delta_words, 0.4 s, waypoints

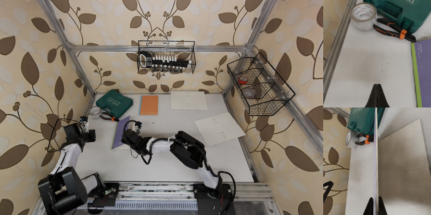R -231 801 432, -59 53 60, 67 74 0, 6. L -438 774 439, -7 70 71, 100 1 10, 0. Camera 884, -1 77 64, 100 1 0

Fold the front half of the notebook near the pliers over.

R right 7 up 1 cw 1 tipleft 4 open 26 L right 4 up 21 away 4 tipaway 4 cw 1
